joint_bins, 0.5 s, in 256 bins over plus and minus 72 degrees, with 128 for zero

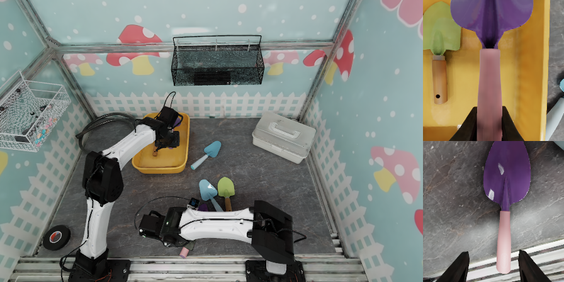R joints 80 101 75 -62 14 100, 103 10 85, 25 -1 -97, -35 -93 -9, 55. L joints -25 130 115 -52 -8 -24, 496 101 94, 41 -4 -91, 1 -100 5, 23. Camera -118 -86 887, 62 0 -78, 1 -100 0

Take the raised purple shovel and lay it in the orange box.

129 131 131 125 127 130 153 128 130 131 126 126 128 0
